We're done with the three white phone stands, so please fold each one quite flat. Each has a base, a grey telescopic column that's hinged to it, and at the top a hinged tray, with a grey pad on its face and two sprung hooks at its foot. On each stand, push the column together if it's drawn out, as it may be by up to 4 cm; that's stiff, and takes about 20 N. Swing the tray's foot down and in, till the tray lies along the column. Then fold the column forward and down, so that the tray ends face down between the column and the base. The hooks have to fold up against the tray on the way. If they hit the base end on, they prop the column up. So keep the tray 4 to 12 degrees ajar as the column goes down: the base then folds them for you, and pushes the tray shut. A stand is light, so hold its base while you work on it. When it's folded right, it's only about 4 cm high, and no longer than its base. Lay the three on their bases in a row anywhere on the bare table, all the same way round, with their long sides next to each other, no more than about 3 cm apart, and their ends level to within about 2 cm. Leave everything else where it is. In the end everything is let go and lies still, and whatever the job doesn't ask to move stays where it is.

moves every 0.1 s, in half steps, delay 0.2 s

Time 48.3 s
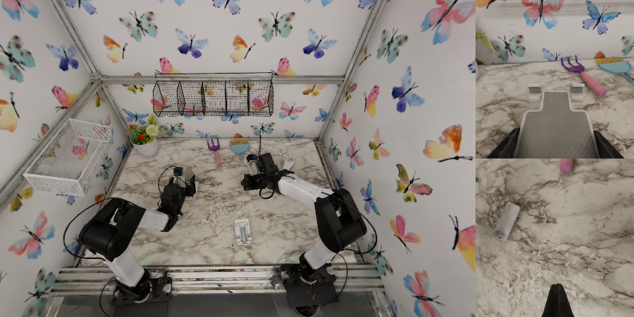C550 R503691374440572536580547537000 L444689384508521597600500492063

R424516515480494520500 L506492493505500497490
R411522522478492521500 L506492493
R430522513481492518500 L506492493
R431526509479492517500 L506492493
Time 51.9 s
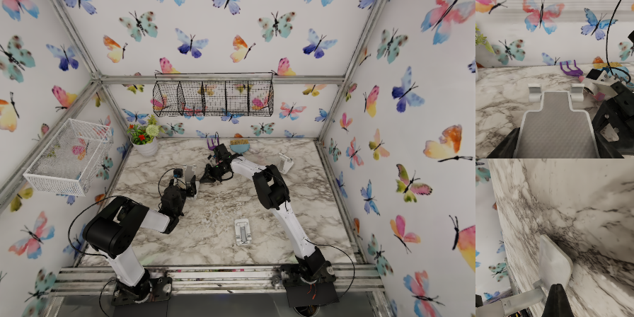C550 R454710388421560489559580510000 L444688383508517598600499492063

R442528491502506499500
R475530502504508499500
R504536516502512492500
R524554519500514485500
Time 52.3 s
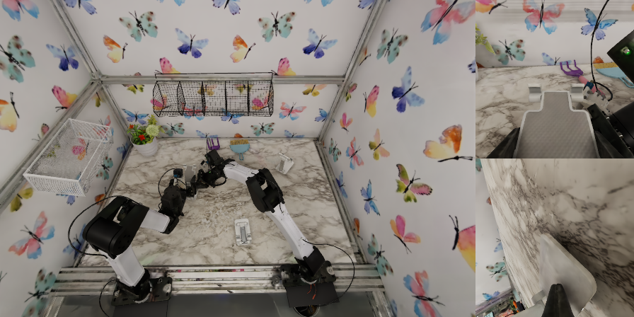C550 R445714382422560485560580508000 L444688383508518598600499492063

R534572513495514478500 L500506492485502502490
R544592507491516471500 L499510481470504504490
R543590509491516471500 L497516472457504505490
R543590509491516471500 L497522470450504508490
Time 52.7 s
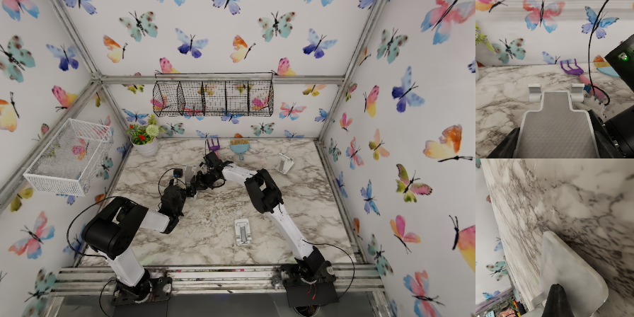C550 R444715381421559485559580508000 L444689382508520598600499492063

R543588509491516471500 L497530470445504506490
R543588509491516471500 L496536468442502507490
R543588509491514471500 L496542462438502508490
R543588509491514471500 L495546455436502508490
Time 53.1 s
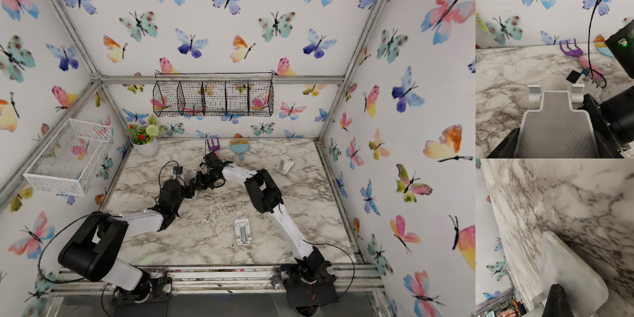C550 R444715381421559485559580508000 L444688378508539592600499491063

R543588509493514471500 L492550450434502507490
R541588509493514471500 L493556442430502508490
R541590509494516469500 L491560431425502509490
R541590509494516469500 L490560427423502511490
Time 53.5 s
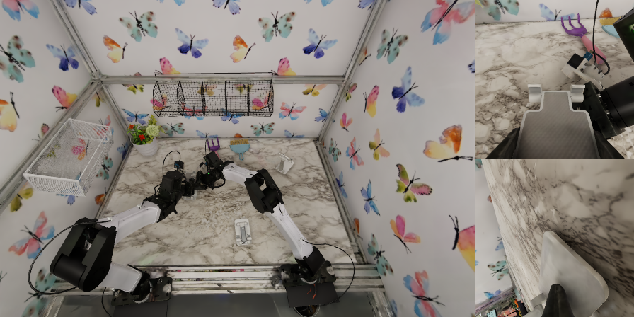C550 R444715381421559484558581508000 L444688377507558581600499493063

R541588509494516469500 L491556433425502511490
R541588509494516469500 L492554438423504511490
R541590509494516469500 L490552437421504510490
R541590509494516469500 L489550433419504510490
